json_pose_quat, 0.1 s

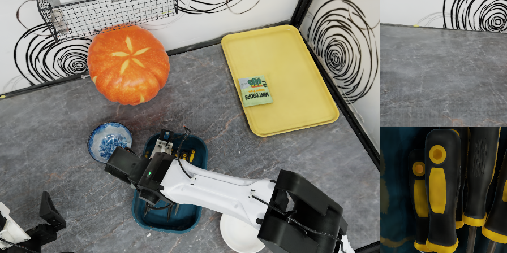R 366 21 30, 35 1 -94, -48 -86 -19, 17. L 366 305 119, 97 5 -23, 6 -100 5, 88. Camera 148 -3 754, 41 -13 -90, -31 -95 0
{"right": {"position": [0.366, 0.021, 0.030], "rotation": [0.054, -0.948, 0.263, -0.171], "gripper": 0.017}, "left": {"position": [0.366, 0.305, 0.119], "rotation": [0.001, -0.784, -0.038, -0.620], "gripper": 0.088}}

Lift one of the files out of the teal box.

{"right": {"position": [0.367, 0.021, 0.028], "rotation": [0.055, -0.948, 0.263, -0.172], "gripper": 0.018}}
